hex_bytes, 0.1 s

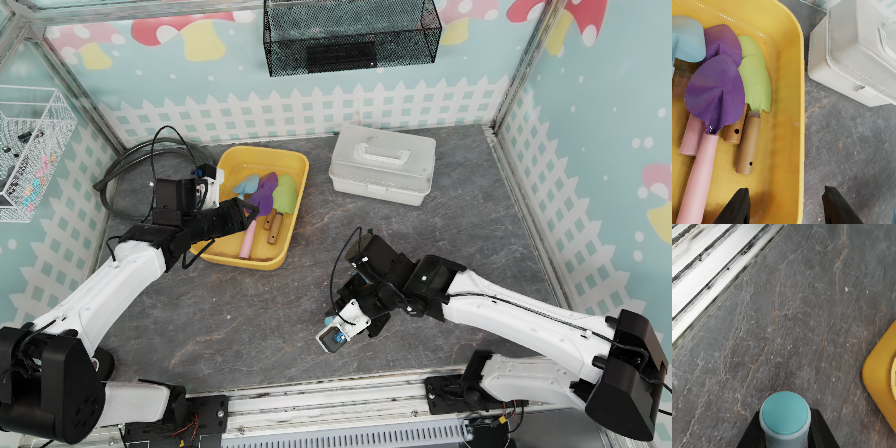R -12 700 216, -63 78 -6, -59 -42 69, 24. L -209 681 441, 49 63 60, 83 -55 -10, 43. Camera 845, -2 85 52, 100 2 0

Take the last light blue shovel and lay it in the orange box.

7448A88076D9827734FFF7A98778306F4799733795
